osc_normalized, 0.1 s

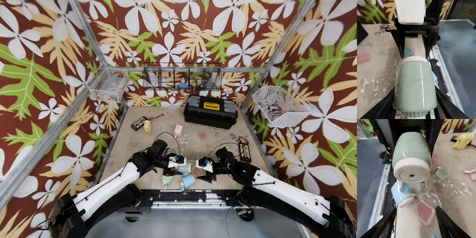R 122 -49 127, 7 80 -59, 99 -11 -3, 74. L 128 48 157, -7 -82 -57, -100 8 2, 57. Camera -44 63 795, 63 0 -78, 0 -100 0

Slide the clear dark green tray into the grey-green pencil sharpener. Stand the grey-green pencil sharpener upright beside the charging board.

[0.002, 0.003, 0.000, -0.002, 0.003, 0.003, 0.27, 0.000, 0.000, 0.000, 0.000, 0.000, 0.000, 0.66]
